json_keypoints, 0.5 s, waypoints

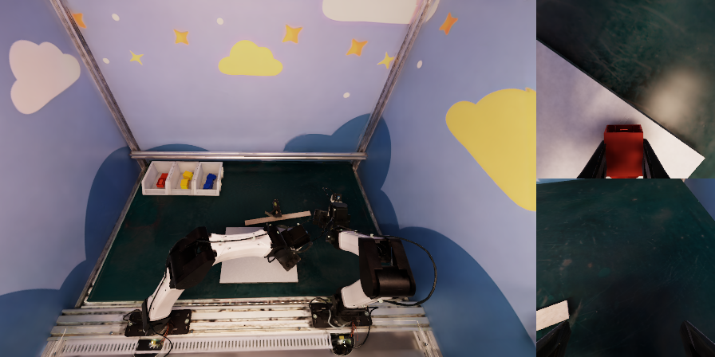R 368 -337 60, 77 -16 -62, -22 -98 -2, 97. L 191 -140 40, 20 -27 -94, -82 -57 -1, 31. Camera -156 -26 891, 67 -5 -74, -4 -100 3
{"right": {"points": [275.7, -317.5, 134.1, 380.7, -279.8, 60.9, 354.9, -393.6, 58.3]}, "left": {"points": [167.8, -108.2, 153.2, 170.4, -155.0, 39.9, 212.2, -125.9, 40.3]}}

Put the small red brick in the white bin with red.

{"right": {"points": [275.6, -317.5, 134.1, 380.7, -279.9, 61.0, 354.8, -393.6, 58.3]}, "left": {"points": [256.2, 54.1, 203.8, 282.6, 6.7, 94.3, 312.8, 41.2, 96.3]}}
